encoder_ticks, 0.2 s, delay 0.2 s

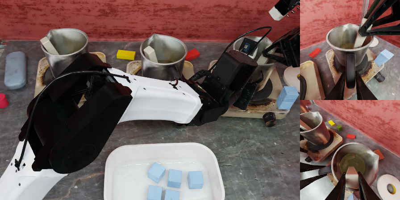R joints -9 103 80 -29 -36 -40, 464 -281 181, 58 49 -65, 67 -74 5, 23. L joints -56 136 101 10 -19 -9, 414 -206 123, 75 -52 -40, -57 -82 0, 18. Camera -85 29 599, 67 -2 -74, 0 -100 2
1943,3217,2956,1715,1641,1595,23,1416,3594,3193,2165,1829,1945,18

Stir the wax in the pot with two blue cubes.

2000,3394,3244,1457,1652,1448,0,1416,3594,3193,2165,1829,1945,0
